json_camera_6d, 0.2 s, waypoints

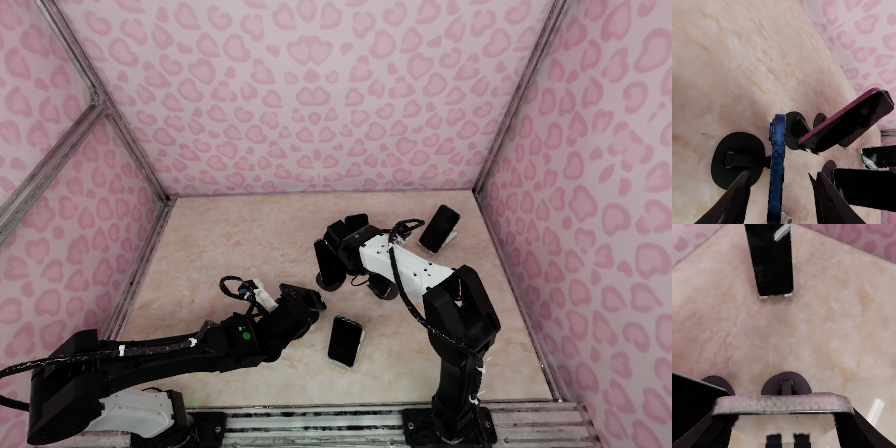R 147 99 874, 57 8 82, 61 63 -48, 71. L -114 187 815, 9 -27 96, 64 -72 -27, 44. Camera 882, -2 -64 -77
{"right": {"position": [0.147, 0.099, 0.874], "rotation": [0.557, -0.771, -0.308, 0.607, 0.632, -0.482], "gripper": 0.071}, "left": {"position": [-0.114, 0.187, 0.815], "rotation": [-0.765, -0.635, -0.106, 0.638, -0.723, -0.267], "gripper": 0.044}}

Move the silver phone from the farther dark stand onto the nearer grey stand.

{"right": {"position": [0.145, 0.109, 0.881], "rotation": [0.545, -0.792, -0.277, 0.630, 0.604, -0.489], "gripper": 0.061}, "left": {"position": [-0.112, 0.189, 0.825], "rotation": [-0.739, -0.666, -0.102, 0.666, -0.700, -0.258], "gripper": 0.044}}
